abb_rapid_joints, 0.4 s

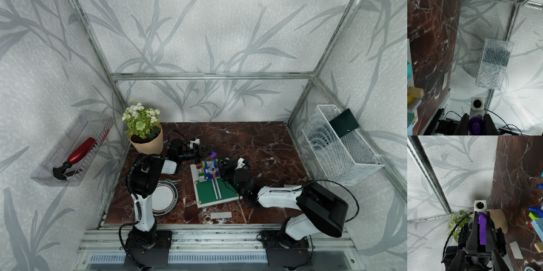R joints 51 87 30 48 21 101, 311 -21 185, 86 48 -15, -20 4 -98, 28. L joints -18 113 52 54 59 -94, 379 23 166, 19 -98 -6, 21 -2 98, 15. Camera -125 54 902, 64 0 -77, 0 -100 -1
T_ROB_R: MoveAbsJ [50.6,86.7,29.9,47.7,21.4,100.8], vmax, fine, tool0;
T_ROB_R: g_MoveTo 28.2;
T_ROB_L: MoveAbsJ [-18.4,113.4,51.9,53.6,58.6,-94.2], vmax, fine, tool0;
T_ROB_L: g_MoveTo 15.1;

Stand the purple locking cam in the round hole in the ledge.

T_ROB_R: MoveAbsJ [50.6,86.7,29.4,47.4,21.1,100.4], vmax, fine, tool0;
T_ROB_R: g_MoveTo 27.6;
T_ROB_L: MoveAbsJ [-18.2,113.4,52.2,53.6,58.6,-94.2], vmax, fine, tool0;
T_ROB_L: g_MoveTo 0.0;
